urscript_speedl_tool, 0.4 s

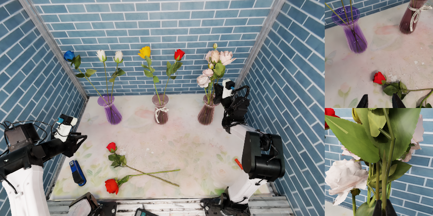R 282 542 590, -32 -18 93, 95 -10 31, 4. L -353 546 293, 33 62 71, 91 0 -42, 29. Camera 846, -1 78 63, 100 2 0

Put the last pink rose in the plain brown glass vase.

speedl(in_tool([0.000, -0.001, 0.000, 0.01, 0.01, 0.00]), a=5) # right
rq_move(255) # right
speedl(in_tool([0.000, 0.000, 0.000, 0.00, 0.00, 0.00]), a=5) # left
rq_move(177) # left
